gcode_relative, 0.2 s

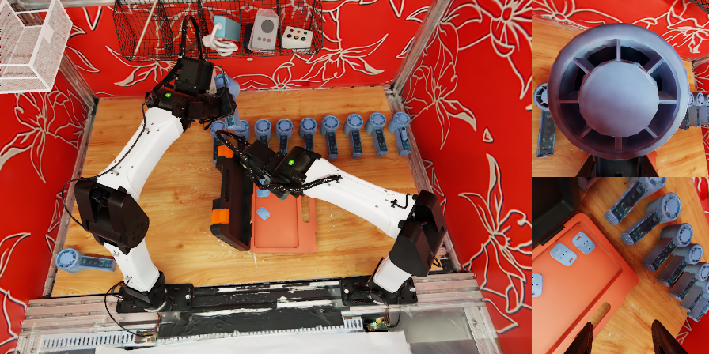R 283 -60 170, 53 -11 -84, 63 -61 47, 50. L 461 92 240, 58 -38 -72, -1 -89 46, 30. Camera -103 5 888, 47 -1 -88, -3 -100 0

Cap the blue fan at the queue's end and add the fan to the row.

T1 G91 G1 X8.1 Y5.6 Z-9.9 A2.9 B3.7 C-6.3 S49.2
T2 G91 G1 X6.8 Y25.0 Z-12.3 A4.0 B1.3 C1.1 S0.0
